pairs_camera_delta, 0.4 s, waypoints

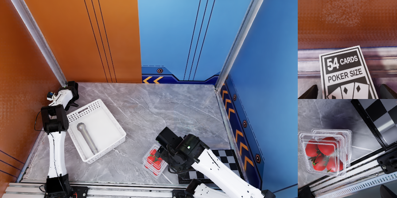R 87 276 719, -15 51 85, 78 58 -22, 93. L -606 55 1130, -75 39 52, 4 -77 64, 84. Camera 920, -1 -64 -77

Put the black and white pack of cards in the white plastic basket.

R: position x=+0 y=+0 z=+0 rotation rx=+0.0 ry=-0.1 rz=+0.0 grip=+1 | L: position x=+0 y=+0 z=-1 rotation rx=+0.1 ry=-0.2 rz=-0.3 grip=-30
